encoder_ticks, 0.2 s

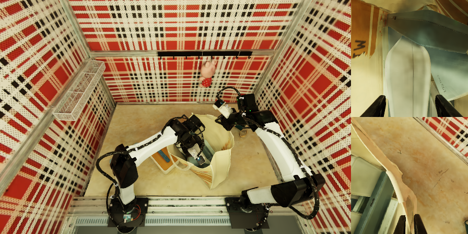R joints 13 81 88 -57 -20 -30, 346 -167 293, 51 47 -72, 74 -67 8, 9. L joints -51 104 96 -60 19 101, 220 -56 187, -5 -48 -88, -41 81 -42, 57. Camera -118 57 886, 63 0 -77, 0 -100 -1
2195,2975,3055,1400,1822,1708,9,1463,3229,3145,1360,2265,3201,57

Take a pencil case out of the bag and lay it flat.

2195,2975,3055,1400,1822,1708,0,1463,3230,3149,1354,2268,3201,57
